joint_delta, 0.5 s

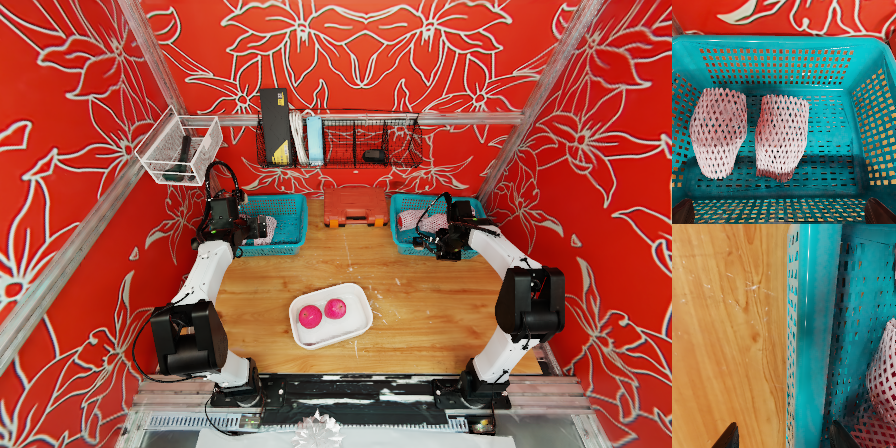R joints 2 102 79 -46 -2 -85, 409 -288 100, 35 5 -93, 93 -8 35, 49. L joints 7 87 70 -25 4 3, 438 348 203, 76 3 -65, 5 -100 2, 97. Camera -126 57 875, 64 1 -77, 1 -100 -1

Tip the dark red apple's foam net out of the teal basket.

R494475560419499494501 L500500500500500500501
